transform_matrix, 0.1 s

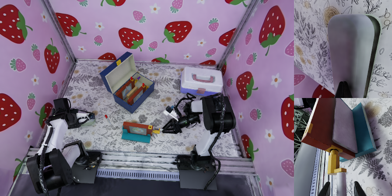R 158 -135 71, -28 88 -39, 71 -9 -70, 33. L 206 369 71, 46 11 -88, -86 -16 -48, 0. Camera -194 -42 911, 56 1 -83, 4 -100 1
right matrix: 0.648 0.707 -0.284 0.158 0.476 -0.086 0.875 -0.135 0.594 -0.702 -0.392 0.071; gripper: 0.033
left matrix: 0.194 -0.864 0.465 0.206 -0.981 -0.163 0.107 0.369 -0.017 -0.477 -0.879 0.071; gripper: 0.000

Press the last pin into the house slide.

right gripper: 0.032
left matrix: 0.175 -0.874 0.454 0.195 -0.985 -0.151 0.088 0.366 -0.008 -0.462 -0.887 0.055
